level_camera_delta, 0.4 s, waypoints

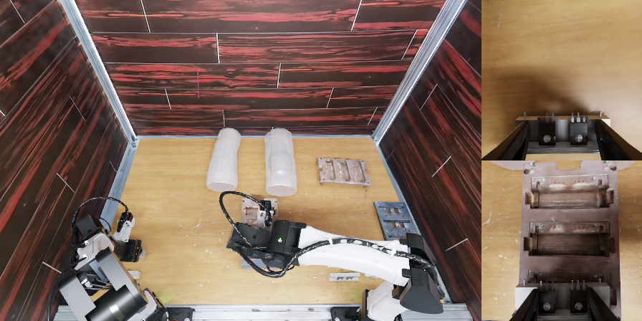R 53 725 288, -7 87 49, 100 8 0, 44. L -378 866 312, 2 94 33, 100 -1 -5, 61. Camera 890, 0 78 63, 100 1 0

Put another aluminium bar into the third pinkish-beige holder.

R506505497499502500456 L500500500500500500501
